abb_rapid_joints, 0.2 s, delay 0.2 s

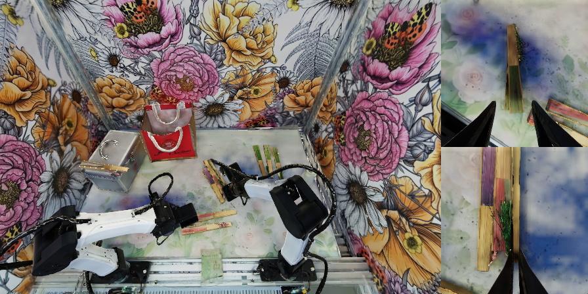R joints 32 100 50 -13 0 1, 323 -107 20, 39 23 -89, 51 -86 0, 7. L joints -62 82 47 -58 -29 -95, 168 156 75, 42 26 -87, 52 -85 0, 57. Camera -134 -59 878, 65 -1 -76, -1 -100 0
T_ROB_R: MoveAbsJ [32.0,100.4,49.9,-13.0,0.0,1.3], vmax, fine, tool0;
T_ROB_R: g_MoveTo 7.4;
T_ROB_L: MoveAbsJ [-61.9,82.4,47.2,-57.6,-29.3,-94.8], vmax, fine, tool0;
T_ROB_L: g_MoveTo 56.8;

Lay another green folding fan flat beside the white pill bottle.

T_ROB_R: MoveAbsJ [31.9,97.2,53.3,-19.9,0.0,1.2], vmax, fine, tool0;
T_ROB_R: g_MoveTo 2.8;
T_ROB_L: MoveAbsJ [-58.6,85.6,44.8,-51.7,-29.5,-94.0], vmax, fine, tool0;
T_ROB_L: g_MoveTo 56.6;
